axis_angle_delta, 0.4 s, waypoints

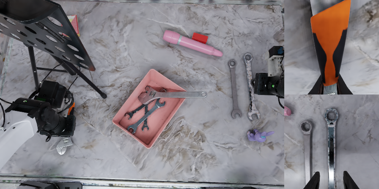R 387 -391 68, 41 0 -91, 0 -100 -1, 38. L 209 270 19, -9 -1 -100, -1 -100 1, 22. Camera 149 0 755, 26 2 -97, 3 -100 -1

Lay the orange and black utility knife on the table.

right position: 0.0 0.1 0.0; rotation: 0.90 0.41 -0.11 0.1; gripper: 3.8
left position: -0.2 0.4 0.3; rotation: 0.42 0.34 0.84 1.6; gripper: 0.0
